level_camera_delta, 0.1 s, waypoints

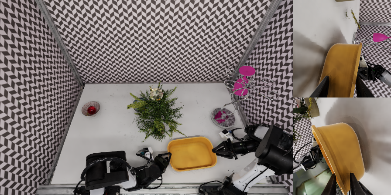R 341 812 275, -85 53 1, 51 83 -21, 21. L 94 831 257, 67 33 67, 21 -94 26, 43. Camera 881, -2 78 62, 100 2 0

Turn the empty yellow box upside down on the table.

R502500501501500501527 L501497498500502497505
